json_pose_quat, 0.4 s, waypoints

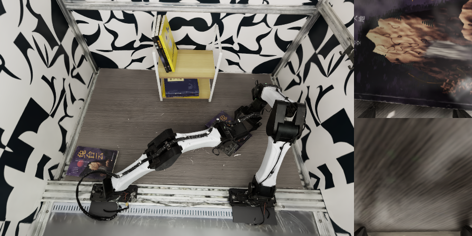R 367 -318 14, -19 21 -96, -73 -68 0, 90. L 246 -197 21, 27 -22 -94, -65 -76 -1, 76. Camera -125 38 904, 50 0 -86, 3 -100 2
{"right": {"position": [0.367, -0.318, 0.014], "rotation": [0.057, -0.907, 0.396, 0.132], "gripper": 0.090}, "left": {"position": [0.246, -0.197, 0.021], "rotation": [0.058, 0.922, -0.343, 0.168], "gripper": 0.076}}

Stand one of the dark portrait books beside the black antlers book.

{"right": {"position": [0.344, -0.304, 0.007], "rotation": [0.054, -0.897, 0.397, 0.188]}, "left": {"position": [0.263, -0.213, 0.054], "rotation": [0.221, 0.900, -0.342, 0.156], "gripper": 0.078}}
